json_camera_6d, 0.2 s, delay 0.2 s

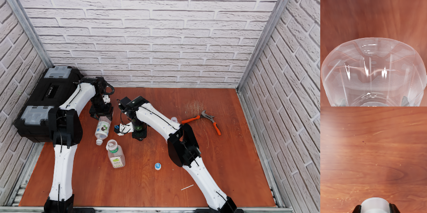R -98 149 931, -2 62 78, -6 -78 62, 29. L -295 66 1005, 7 69 72, 100 -2 -9, 60. Camera 891, 2 -62 -78
{"right": {"position": [-0.098, 0.149, 0.931], "rotation": [-0.998, 0.032, -0.052, -0.057, -0.783, 0.619], "gripper": 0.029}, "left": {"position": [-0.295, 0.066, 1.005], "rotation": [0.046, -0.725, 0.687, 0.996, -0.018, -0.085], "gripper": 0.060}}

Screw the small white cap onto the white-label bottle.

{"right": {"position": [-0.052, 0.084, 0.836], "rotation": [-0.904, 0.239, -0.354, -0.391, -0.795, 0.464], "gripper": 0.022}, "left": {"position": [-0.201, 0.039, 0.969], "rotation": [-0.353, -0.564, 0.746, 0.798, -0.598, -0.075], "gripper": 0.053}}
